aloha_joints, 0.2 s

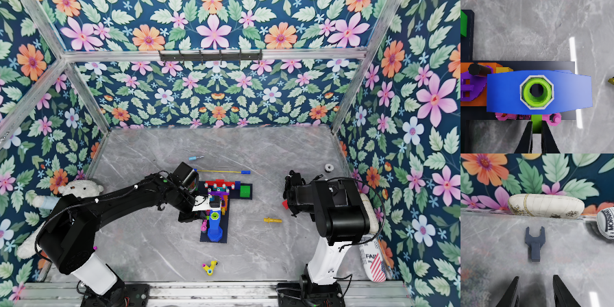R joints 3 104 43 -21 60 82, 284 -437 34, 11 -86 -50, -99 -12 0, 34. L joints -37 96 62 -39 25 53, 237 38 80, -4 -49 -87, -100 7 1, 10. Camera -119 -67 883, 62 1 -78, 0 -100 -1
[-0.646, 1.669, 1.079, -0.674, 0.431, 0.921, 0.11, 0.047, 1.817, 0.751, -0.360, 1.042, 1.428, 0.37]

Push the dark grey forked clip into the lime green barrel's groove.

[-0.645, 1.661, 1.081, -0.675, 0.440, 0.921, 0.00, 0.047, 1.817, 0.751, -0.360, 1.042, 1.428, 0.37]
